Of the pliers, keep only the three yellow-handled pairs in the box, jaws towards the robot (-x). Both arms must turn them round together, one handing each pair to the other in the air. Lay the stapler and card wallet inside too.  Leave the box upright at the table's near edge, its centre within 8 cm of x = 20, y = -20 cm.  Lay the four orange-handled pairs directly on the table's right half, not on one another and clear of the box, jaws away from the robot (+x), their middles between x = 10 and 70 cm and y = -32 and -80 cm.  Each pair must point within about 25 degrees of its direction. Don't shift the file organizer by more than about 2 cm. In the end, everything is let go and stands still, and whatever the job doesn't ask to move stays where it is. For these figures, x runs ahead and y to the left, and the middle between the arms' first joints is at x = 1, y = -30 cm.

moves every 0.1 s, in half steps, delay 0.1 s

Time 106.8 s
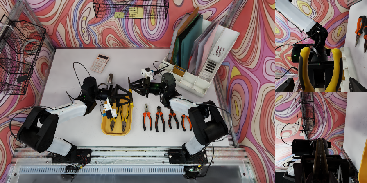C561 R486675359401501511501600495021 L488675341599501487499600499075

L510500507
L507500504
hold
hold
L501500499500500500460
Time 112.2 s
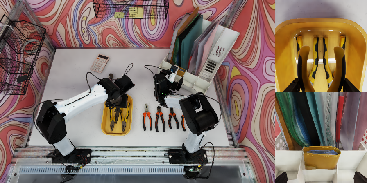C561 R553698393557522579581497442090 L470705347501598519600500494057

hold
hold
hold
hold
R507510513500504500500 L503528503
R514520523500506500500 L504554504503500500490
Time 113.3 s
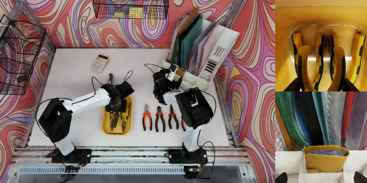C561 R554702397560522577580497440090 L468717345498599516600503494057

R528500523 L510520513507500496490
R525504520 L507520510
R518506519 L506518509
R515506518 L507514510
R514506520 L507514510
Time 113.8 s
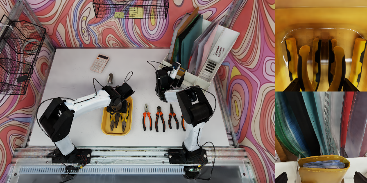C561 R558702401562522576578498437090 L468721346499598518600502494057

R514504520 L506514509
R511504514 L504512507
R507504510 L504506507
R506504506 L506502509
R506504506 L506502509
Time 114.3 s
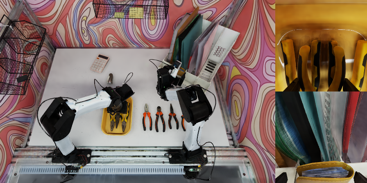C561 R560702403562522576578498437090 L468723346500598518600501494057

R506504506 L504502507
R506504506 L504502507
R504504504 L503500506
L501500504
hold
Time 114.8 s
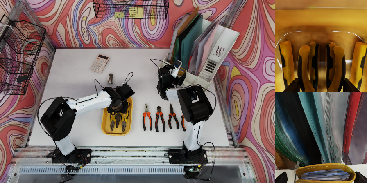C561 R560702404561522576578499438090 L469723346500598519600501494057

hold
hold
hold
hold
R501502499499500499460 L499500499500500500514
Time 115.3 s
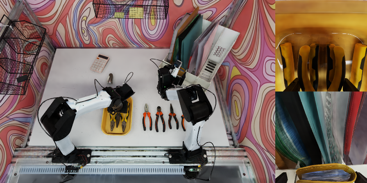C561 R560702404561522576579499438090 L469723347500598520600501495057

R501502499499500499460 L499500499500500500511
R501502499499500499460 L499500499500500500510
R500502497499500499460
R500502497499500499460
R501502499499500499460
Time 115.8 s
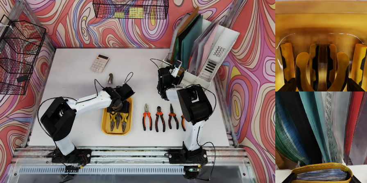C561 R560702404560522577579499438068 L469723347500598520600501495068

R500474497 L500472500
R500446497 L500444500
R500404497 L497396503
R500366497 L493356507503502497500
R484340496503498503490 L438354514506508494500
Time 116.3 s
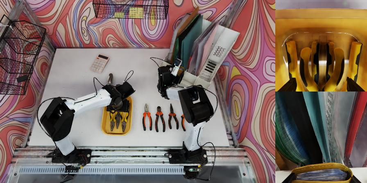C561 R560701404560524576579496439068 L469719347499598519600502495068

R470336493503496506490 L381376516507512496500
R417396490487482513490 L330410510506516500500
R362456485473468521490 L323432503507524501500
R319492482464456527490 L336448485510532501500
R315510475459454529490 L347452476516538502500
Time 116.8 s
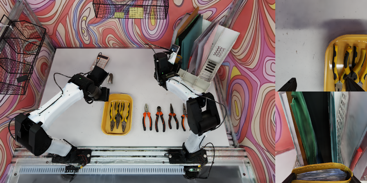C561 R546676406550531581585497448068 L443695353503596528600499495068

R326530461453460529490 L384460474516538502500
R334548445446464528490 L415466477514538503500
R341556418443468525490 L465482487508532500500
R347554398442470524490 L497494491501526499500
R361552379439476521490 L513496496501520496500
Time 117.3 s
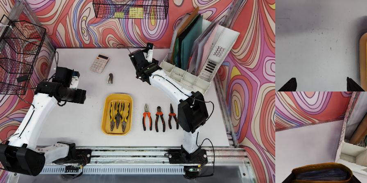C561 R510680401519558579597502475068 L419688350503593536599503484068

R371550369438480519490 L513496499501514496500
R388550355436486515490 L510496499500510494500
R402554341436490509490 L510496499500506494500
R419554327435494502490 L507496499501504496500
R433552319435498500490 L506494500
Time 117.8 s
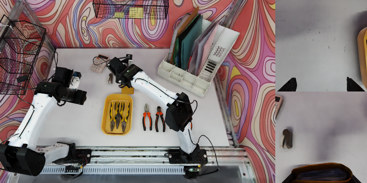C561 R482689378500584555599506491068 L420688350506593535597502478068

R450548316436502495490 L503496500
R459546316436504492490 L501496501
R474536343446506491490 L500496500
R483526368455506491490 L499496501
R501512415470508493490
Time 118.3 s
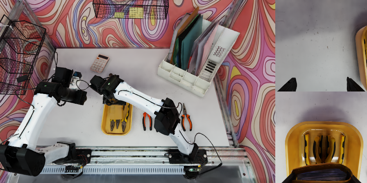C561 R468699347499597523600502495068 L421688350508593535597501477068

R509500452482508496490
R513494476490508496490
R511492483494508497490
R511492486496506496490
R511494489496506496490
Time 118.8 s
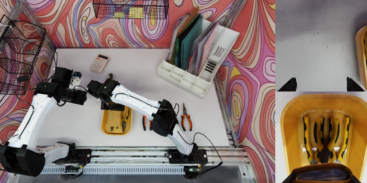C561 R467700341501599514600500493068 L421688349508593535597501477068

R510494490
R506496492
R503498494
hold
hold
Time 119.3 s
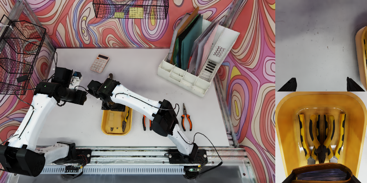C561 R469700340503599512600498491068 L421688350508593535597501477068

hold
R499504499
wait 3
R500532500493498501490
R501558499484498501490
R503574500480498503490
R500568503480496506490
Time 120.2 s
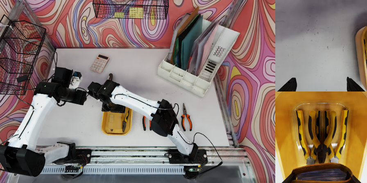C561 R469704338503600508600497491068 L421688350508593535597501477068

R499546510486498506490
R497536508489498506490
R497532506490496504490
R501534501490496504490
R504534501490496501490
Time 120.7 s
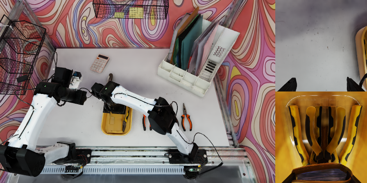C561 R468712338501600500600499492068 L421688350508593536597501477068

R506532503490498501490
R503528506493498501490
R506526506493498501490
R507526504492498500490
R508522503492498500490
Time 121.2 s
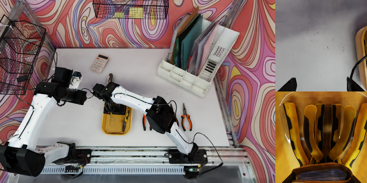C561 R468716338500600496600500493068 L421688350508593536597501477068

R508518503494498500490
R508512503
R508508503
R508506503
R508506503
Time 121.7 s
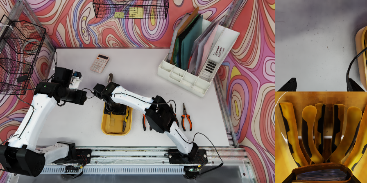C561 R468719338500600494600500493068 L421688350508593536597501477068

R508504503
R504500504
R504500501
R504500501
R504500501
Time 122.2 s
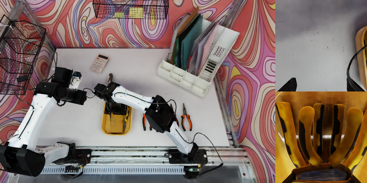C561 R468719338500600492600500494068 L421688350508593536597501477068

R504500501
R504500501
R504498501
R504498501501502499518 L517508523
R504498501501502499518 L532518547499498499500
R503468503507500499516 L559534588500496497500
R496432504514498500500 L577546615
R510388507527496502500 L587548634504492499500
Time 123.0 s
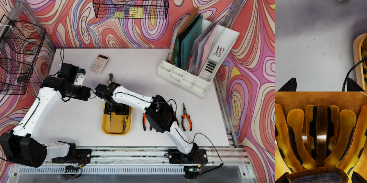C561 R470720338502600492600497493084 L426691358508594534597499477068

R528352512537496503500 L588546641507488499500
R583358516540494503500 L588544641507486499500
R627378521540494503500 L587544636507486499500
R662412528537494500500 L573540614506488500500
R664430546538494502500 L560536590503490500500
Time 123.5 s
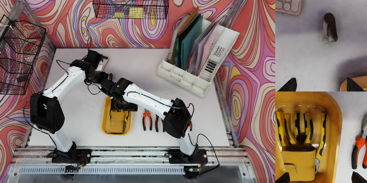C561 R481701339502600509600498495084 L443701383508593535598499480068

R652438555540492503500 L532524547500494503500
R642438553541488502500 L515514518
R611444547537486503500 L504510496
R587450540533486502500 L503510492
R539464531523486503500 L503510492
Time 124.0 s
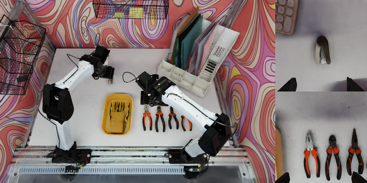C561 R520690346505596528600497493084 L449704395508592537599498484068

R507478521516488502500 L503510492
R486484517511490503500 L503510492
R484486513508492503500 L501510493
R486486511507494504500 L499510496
R486488511507496504500 L499508499
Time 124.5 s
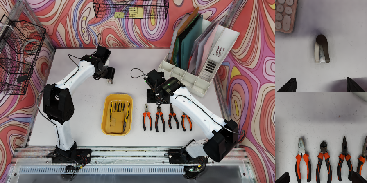C561 R525688348504594533600496497084 L450704394506593537599500484068

R486488508507498504500 L499506499
R489488506507498504500
R491490506504498504500
R496490504
R499492501
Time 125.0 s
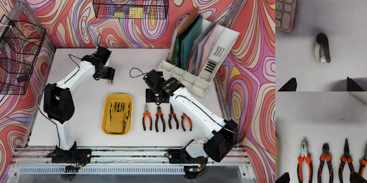C561 R523687349503594535600498499084 L450705394506593536599500484068

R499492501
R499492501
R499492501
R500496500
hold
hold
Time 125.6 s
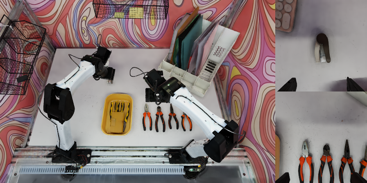C561 R523686350502593537600499499084 L450705394506593536599500484068

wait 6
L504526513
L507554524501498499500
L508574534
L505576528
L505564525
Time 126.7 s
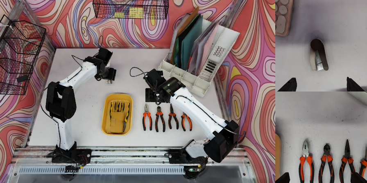C561 R523686350501593536600499499084 L451712397506593536599500484068

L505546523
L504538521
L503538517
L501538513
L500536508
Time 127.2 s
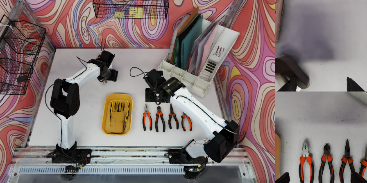C561 R523686350501593536600499499084 L452719400506593537599500484068

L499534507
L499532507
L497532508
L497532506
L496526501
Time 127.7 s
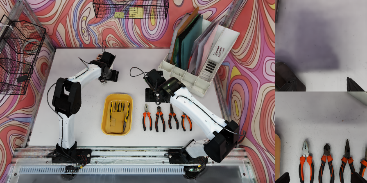C561 R523686350501593536600499499084 L453723402506592538599500484068

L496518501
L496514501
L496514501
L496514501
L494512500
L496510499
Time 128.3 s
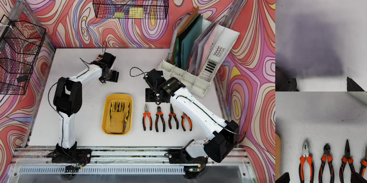C561 R523686350501593536600499499084 L453725402506593537599500484068

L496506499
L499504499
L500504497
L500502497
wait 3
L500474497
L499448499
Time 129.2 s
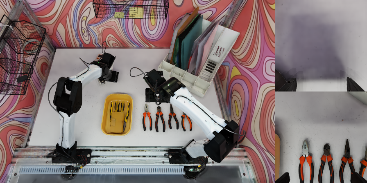C561 R523686349501593536600499499084 L452726403506593536599499485068

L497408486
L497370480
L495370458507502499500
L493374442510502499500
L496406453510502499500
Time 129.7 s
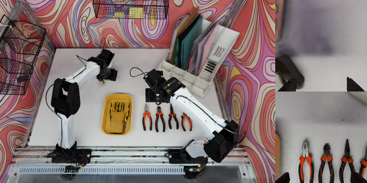C561 R523686349501593536600499499084 L451715399505594534599500484068

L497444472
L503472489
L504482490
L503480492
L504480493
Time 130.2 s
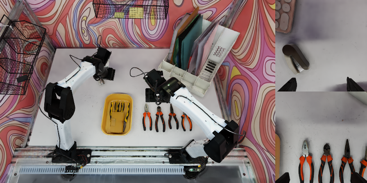C561 R523686349501593536600499499084 L450708395506593536599499484067

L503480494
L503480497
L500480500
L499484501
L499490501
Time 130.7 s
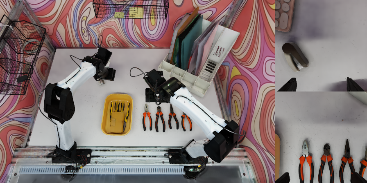C561 R523686349501593536600499499084 L450706394506593536599500484067

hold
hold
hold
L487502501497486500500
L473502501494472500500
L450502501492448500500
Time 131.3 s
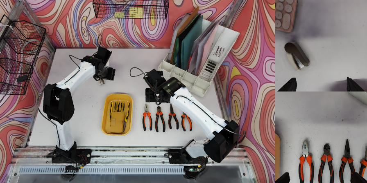C561 R523686349501593536600499499084 L450706394505593537599500486067

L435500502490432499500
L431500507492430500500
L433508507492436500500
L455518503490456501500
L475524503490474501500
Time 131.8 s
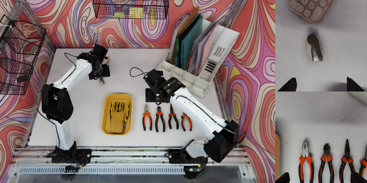C561 R523686349501593536600499499084 L440703393494594534598499521067

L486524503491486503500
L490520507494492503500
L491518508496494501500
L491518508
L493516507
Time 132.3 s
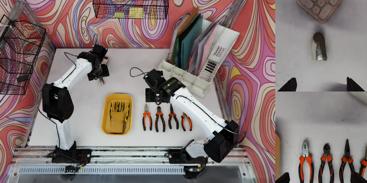C561 R523686349501593536600499499084 L439703393491595531596500528067

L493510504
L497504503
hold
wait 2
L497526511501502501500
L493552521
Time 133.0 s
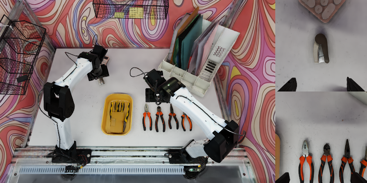C561 R523686349501593536600499499084 L438706394490595529596501529067

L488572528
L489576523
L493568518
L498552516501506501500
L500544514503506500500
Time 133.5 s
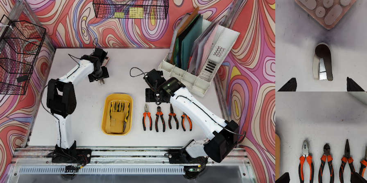C561 R523686349501593536600499499084 L436716398489595529595501531067

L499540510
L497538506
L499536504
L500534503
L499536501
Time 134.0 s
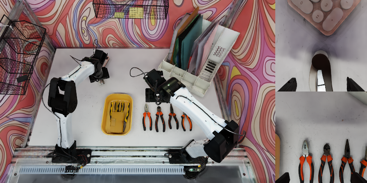C561 R523686349501593536600499499084 L435721400490594531595501530067

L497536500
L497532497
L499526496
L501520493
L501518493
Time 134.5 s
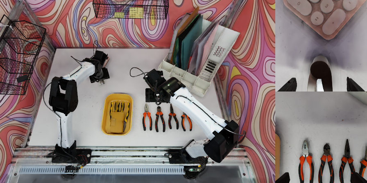C561 R523686349501593536600499499084 L435724401489594532595500530067

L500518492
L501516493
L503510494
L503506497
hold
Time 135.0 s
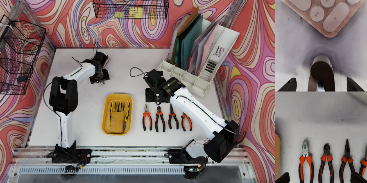C561 R523686349501593536600499499084 L435726401489595530596502529067

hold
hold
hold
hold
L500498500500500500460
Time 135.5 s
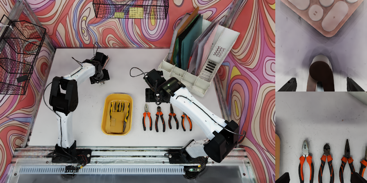C561 R523686349501593536600499499084 L435726400490595530596501528067

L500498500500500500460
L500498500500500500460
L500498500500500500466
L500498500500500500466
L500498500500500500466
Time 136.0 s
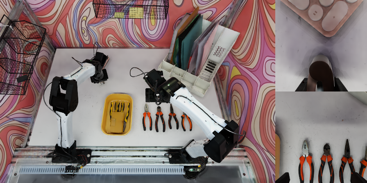C561 R523686349501593536600499499084 L435726400490595530596501528034

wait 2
L500470500
L500440500
L503390497500504500490
L504348499503508500490
L521350473504542499490
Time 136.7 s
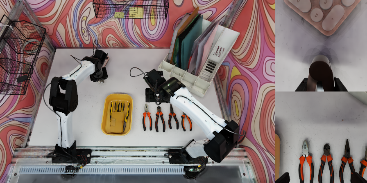C561 R523686349501593536600499499084 L435722400490595528596502528034

L536366442504572499490
L550408414503602500490
L560442410503618500490
L574470413503630500490
L583478421506634497490
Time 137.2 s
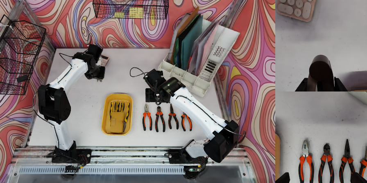C561 R523686349501593536600499499084 L440703390504596528598501482034

L584474426509636494490
L583466424511638492490
L580462419511638489490
L577464410509638489490
L581472395506630492490
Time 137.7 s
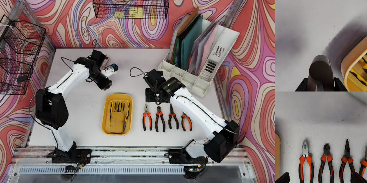C561 R523686349501593536600499499084 L453703375525596514555498417034

L589478382504620490490
L583480385504586490490
L571482393504554490490
L543478432504526490490
L524474468504512490490
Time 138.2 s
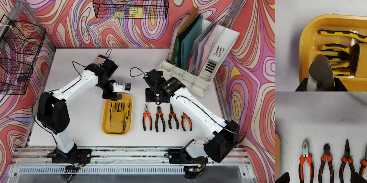C561 R523686349501593536600499499084 L468704355530595496499496400034

L516474493504504490490
L511476497504502490490
L510476496504502490490
L510476496503502492490
L507478496504502493490
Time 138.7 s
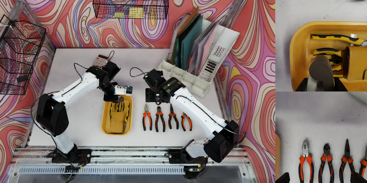C561 R523686349501593536600499499084 L469704353530595496496497400034

L506484497503502494490
L504490499
L504498499
L501500499
hold
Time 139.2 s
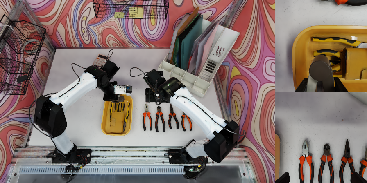C561 R523686349501593536600499499084 L470701353534594497495499400034

hold
L501526501
L503548503
L503562503
L503558506
L506544511
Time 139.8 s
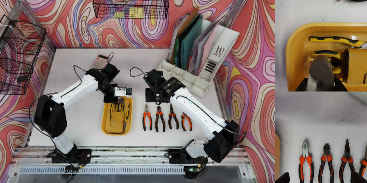C561 R523686349501593536600499499084 L470706352534594497495498400034

L504542510
L504542507
L500546503
L500546500496500504490
L500544500496500504490
